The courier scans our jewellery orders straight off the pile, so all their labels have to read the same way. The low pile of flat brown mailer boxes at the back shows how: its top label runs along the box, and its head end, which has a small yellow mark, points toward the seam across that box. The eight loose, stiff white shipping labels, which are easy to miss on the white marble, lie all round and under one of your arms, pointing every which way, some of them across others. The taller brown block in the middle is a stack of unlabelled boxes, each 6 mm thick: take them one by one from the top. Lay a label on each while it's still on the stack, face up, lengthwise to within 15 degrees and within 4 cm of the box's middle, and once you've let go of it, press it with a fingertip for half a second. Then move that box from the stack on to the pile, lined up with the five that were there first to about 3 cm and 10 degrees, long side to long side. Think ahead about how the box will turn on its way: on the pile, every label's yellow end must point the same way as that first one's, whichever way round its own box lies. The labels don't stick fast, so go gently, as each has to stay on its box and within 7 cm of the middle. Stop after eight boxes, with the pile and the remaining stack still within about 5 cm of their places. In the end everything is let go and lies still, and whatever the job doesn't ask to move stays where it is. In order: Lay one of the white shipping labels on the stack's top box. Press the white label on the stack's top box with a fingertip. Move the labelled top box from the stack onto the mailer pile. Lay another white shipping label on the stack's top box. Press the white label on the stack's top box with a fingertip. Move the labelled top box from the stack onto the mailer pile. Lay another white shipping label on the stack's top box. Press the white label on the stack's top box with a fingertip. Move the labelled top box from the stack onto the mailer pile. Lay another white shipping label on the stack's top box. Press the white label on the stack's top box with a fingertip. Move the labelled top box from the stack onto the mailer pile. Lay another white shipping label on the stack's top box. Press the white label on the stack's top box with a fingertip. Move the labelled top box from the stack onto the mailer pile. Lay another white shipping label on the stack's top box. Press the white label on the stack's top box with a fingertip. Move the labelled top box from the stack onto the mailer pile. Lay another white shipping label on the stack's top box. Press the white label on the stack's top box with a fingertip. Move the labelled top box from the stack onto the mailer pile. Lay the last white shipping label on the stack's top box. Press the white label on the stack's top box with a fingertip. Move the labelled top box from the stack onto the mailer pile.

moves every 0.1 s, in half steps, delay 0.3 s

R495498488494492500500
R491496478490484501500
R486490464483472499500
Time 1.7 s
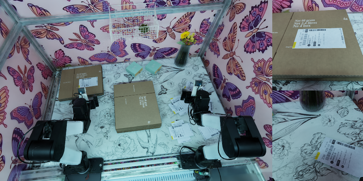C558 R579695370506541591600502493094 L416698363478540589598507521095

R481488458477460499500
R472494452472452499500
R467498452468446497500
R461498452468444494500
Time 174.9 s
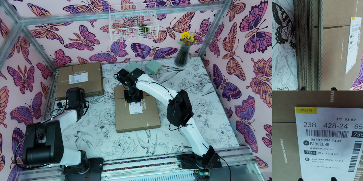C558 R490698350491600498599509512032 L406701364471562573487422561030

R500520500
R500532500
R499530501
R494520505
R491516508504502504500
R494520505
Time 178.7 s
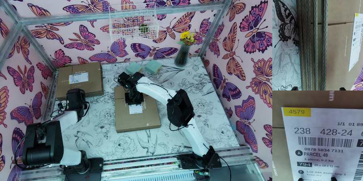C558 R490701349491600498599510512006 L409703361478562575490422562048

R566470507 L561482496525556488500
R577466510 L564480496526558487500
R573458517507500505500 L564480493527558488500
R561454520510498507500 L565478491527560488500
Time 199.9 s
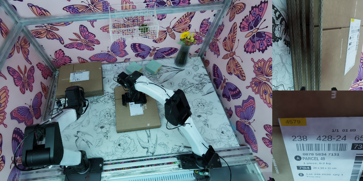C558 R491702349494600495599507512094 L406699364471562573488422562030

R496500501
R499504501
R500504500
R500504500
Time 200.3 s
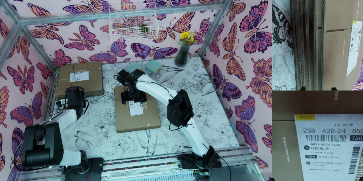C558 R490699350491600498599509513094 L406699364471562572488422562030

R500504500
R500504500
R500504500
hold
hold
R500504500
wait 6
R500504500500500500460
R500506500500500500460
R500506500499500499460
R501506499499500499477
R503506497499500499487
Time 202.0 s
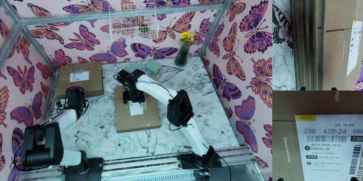C558 R489699350490600498599510512050 L406699364471562573488422562030

R501506499
R503506497
R503506497
R503506497
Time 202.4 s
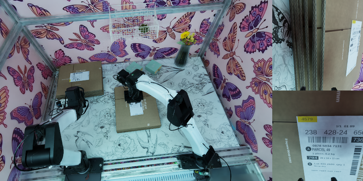C558 R489699350490600498599510512033 L406698364471562573488422562030

R501524499
R501536499
R499534499
R496528504
R493524507
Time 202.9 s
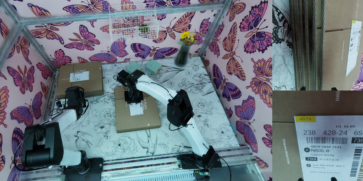C558 R490702349492600497599509512033 L406698364471562573488422562030

R494526505
R496526504
R496530504
R494536503
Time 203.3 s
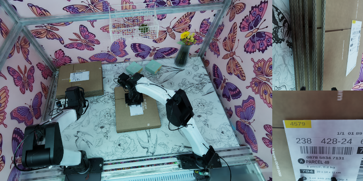C558 R490706349491600497599509512033 L406698364471562573488422562030

R494538503
R496538504
R496538504
R494538503
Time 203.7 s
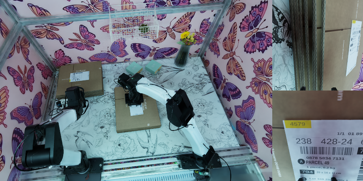C558 R490706349491600498599509512033 L406698364471562573488422562030

R496538504
R494538503
R496536504
R496536504
R497536503
R494536503
R494538503
R496536504
R496536504
R496536504
R497536503
R500500500
hold
R500500500
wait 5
R499486501 L509500498503508497518
R499472501 L519502494504516496518
R500458503501500501467 L533504489510530493510
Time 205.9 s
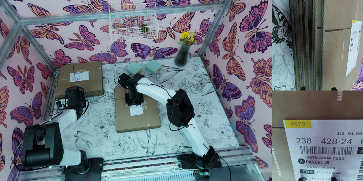C558 R490706349491600498599510512033 L406698364471562573488422562030

R504446499501500501467 L544500489514540492500
R527452500500500497488 L550498489519548491500
R548458502 L550492492522550491500
R568468506 L554488494524554491500
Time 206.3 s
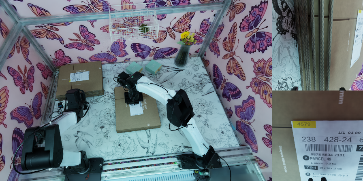C558 R489701350490600499599510512000 L412701361485561577492421561048

R580470511 L557486494526554490500
R581466518506500503500 L558484495526556490500
R571464521508498506500 L560484494527556488500
R564466523511496506500 L561486493527558488500
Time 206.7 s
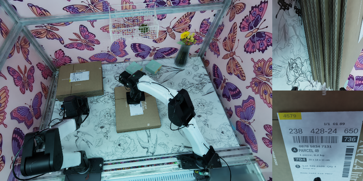C558 R497702348495600494599506511000 L418703357504557582499418557048

R564472520511496506500 L561494487525558488500
R566474518510496505500 L562494484526558490500
R570474520510496505500 L563492483526558490500
R568474521511496503500 L562492481527558488500
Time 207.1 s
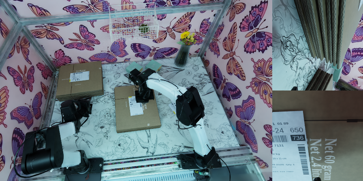C558 R509702351495600494599506510000 L428703355533546583506412547048

R570474520511496503500 L560490480527556488500
R570478520511496503500 L559490476527556488500
R571482519510496502500 L558490474529556490500
R559498517511496500500 L556492473530556489500
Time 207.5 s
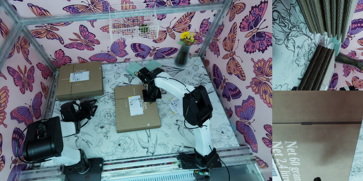C558 R520702352495600494599506510000 L437704352556536575510408537048

R545512516511494500500 L555490477529556487500
R522518512513494502500 L553488478532556487500
R505516512511494503500 L555484480532556487500
R501500513511496503500 L556488476532556487500
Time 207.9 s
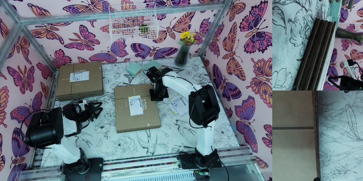C558 R528705354495600494599505509000 L445706348573527562510405529048

R501490513511498503500 L554492473527554488500
R505488509508498500500 L541492476523542490500
R507488505506498500500 L532494479517534489500
R507488502506498500500 L528500480510528491500
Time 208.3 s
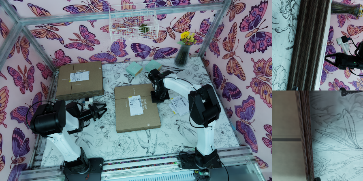C558 R528708354494600496599506510000 L452705346588515545510402515048

R507488502506498500500 L526502484510524493500
R507488502 L522500491510520493500
R506484503 L520502492506514495500
R503484506 L519502497504510496500
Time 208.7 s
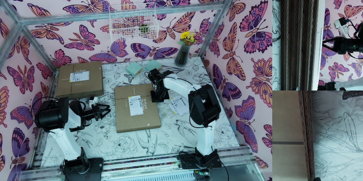C558 R528709354494600496599506511000 L457704343594510534508401507048

R503490503 L518498499503506497500
L514498498
L507504499
L501506499
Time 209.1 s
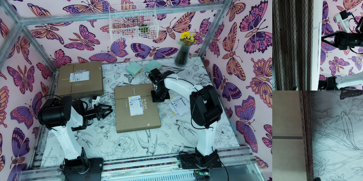C558 R528707355494600499599506512000 L460704343595508529507400504048

L500510500
L501510499
L501510499
L501508499
